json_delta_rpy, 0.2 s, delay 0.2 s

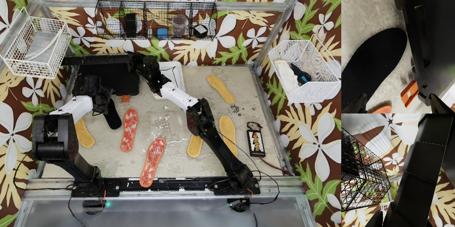R 578 188 219, 73 69 1, -28 31 -91, 40. L 411 300 84, 57 -4 -82, 79 -23 57, 79. Camera -147 8 871, 52 -3 -85, -2 -100 2

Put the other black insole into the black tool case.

{"right": {"position": {"x": -0.7, "y": 0.6, "z": 0.1}, "grip": 0.40}, "left": {"position": {"x": -6.8, "y": -1.7, "z": -5.9}, "rotation": {"roll": 3.7, "pitch": 4.3, "yaw": -5.9}, "grip": 0.93}}
